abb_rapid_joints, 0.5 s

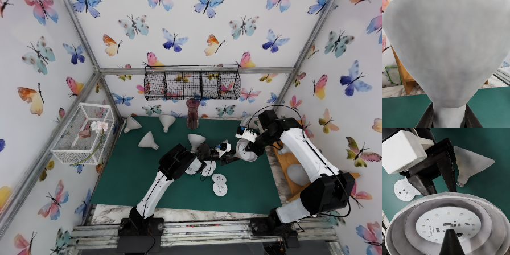R joints 11 88 85 -74 -18 -49, 298 -200 220, 18 35 -92, 87 -49 -2, 0. L joints -44 139 73 79 50 -3, 308 -168 148, -9 -99 14, -99 7 -13, 33. Camera -149 81 885, 66 0 -75, 0 -100 1
T_ROB_R: MoveAbsJ [10.6,87.7,85.1,-73.6,-17.5,-48.6], vmax, fine, tool0;
T_ROB_R: g_MoveTo 0.0;
T_ROB_L: MoveAbsJ [-43.5,139.2,73.0,78.8,50.1,-3.0], vmax, fine, tool0;
T_ROB_L: g_MoveTo 33.0;

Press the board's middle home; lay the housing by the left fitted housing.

T_ROB_R: MoveAbsJ [11.2,87.6,83.8,-72.2,-17.4,-47.7], vmax, fine, tool0;
T_ROB_L: MoveAbsJ [-43.5,139.2,73.3,78.8,50.1,-3.0], vmax, fine, tool0;
T_ROB_L: g_MoveTo 0.0;
